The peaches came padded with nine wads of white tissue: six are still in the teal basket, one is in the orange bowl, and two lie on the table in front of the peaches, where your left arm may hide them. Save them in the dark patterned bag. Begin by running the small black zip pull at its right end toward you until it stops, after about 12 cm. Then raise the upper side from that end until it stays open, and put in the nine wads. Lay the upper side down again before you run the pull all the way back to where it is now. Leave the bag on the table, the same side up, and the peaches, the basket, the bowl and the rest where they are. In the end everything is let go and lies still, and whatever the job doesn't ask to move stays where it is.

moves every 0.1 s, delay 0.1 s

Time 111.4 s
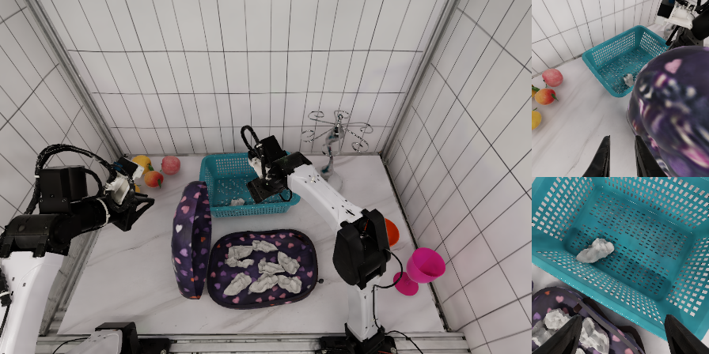C550 R497680386473588540583500556075 L429642349544560567584499446020

R506505508500506500500
R506504508500505500500
R505504507500504500500
R503503505
R501501503
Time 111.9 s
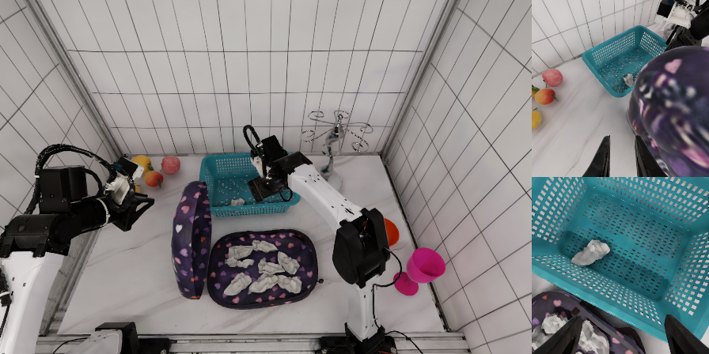C550 R498681387475588540586501552075 L429642349544560567584499446020

hold
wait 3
L491506512499494501500
L482512525497489501500
L468522545494480502509
L459529558492473502509
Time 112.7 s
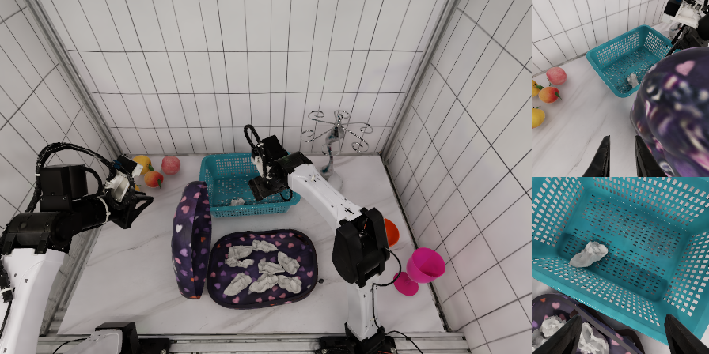C550 R499681388475588541586501551075 L426643352540561568587499450022

L453532566492469503511
L450530568493467503507
L451522566496466504510
L453516567498465504507
L468516562498469503507
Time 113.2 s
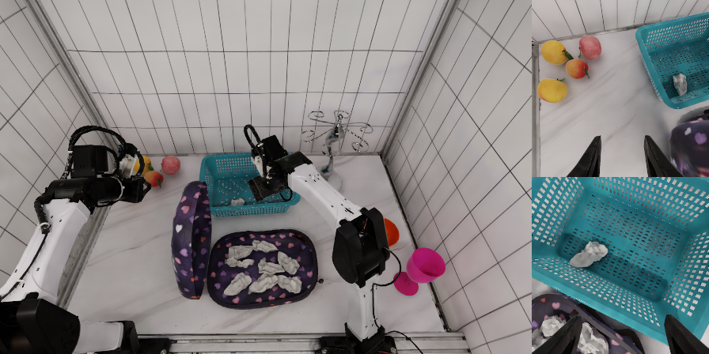C550 R499681388475588541586501551075 L411661376514575565598496483038

L483519557498473501500
L508523548498482496500
L530526543499490491500
L548528538499494488500
L558529536499496487500
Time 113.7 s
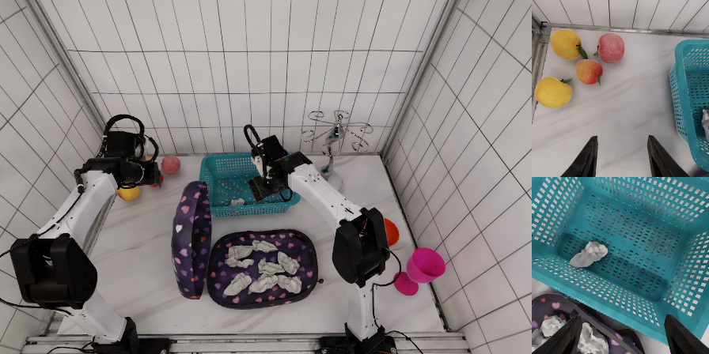C550 R499681388475588541586501551075 L411674396502580560600493506043

L564529536499498486500
L567529536499498485500
L557530531500498487500
L549532526500498489500
R489505507499503503500 L532533517501497492500
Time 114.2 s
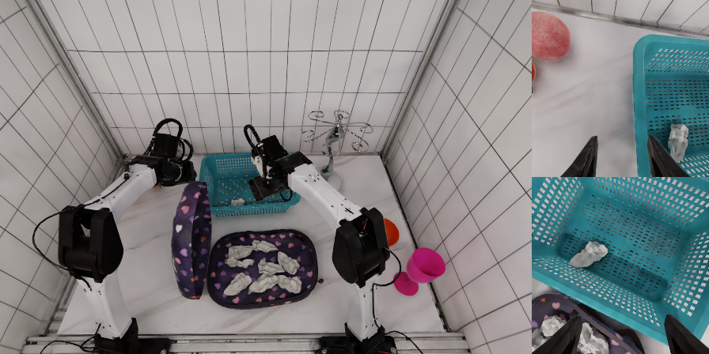C550 R499681388475588541586501551075 L435689407515582556598479506043

R478510514497507506500 L520533513502497495500
R463517525495512510500 L511528509502497497500
R453523529493516514500 L508526505
R448524526492517516500 L506519504
R449522523491518516500 L505513502
